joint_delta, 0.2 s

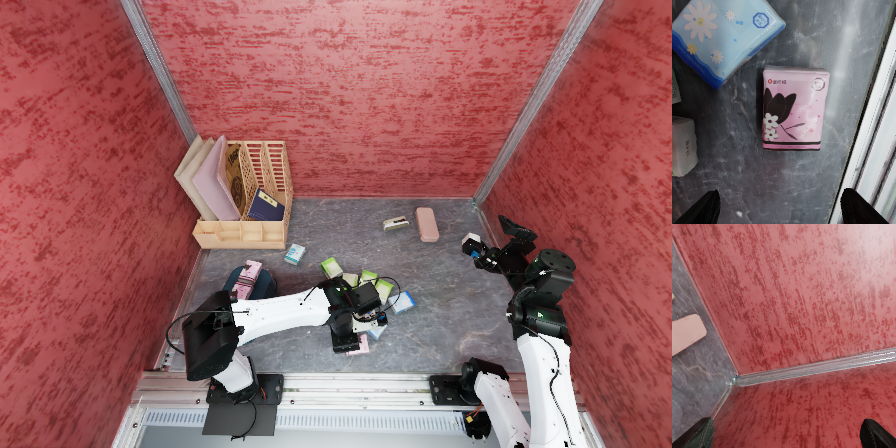R joints -16 42 43 -8 -20 -74, 300 -332 340, 99 6 -11, 13 -29 95, 82. L joints -64 91 65 -57 2 16, 121 31 94, 1 -12 -99, -99 -15 1, 68. Camera -120 59 879, 63 0 -77, 1 -100 0

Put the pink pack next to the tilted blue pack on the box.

L484528520512502503501
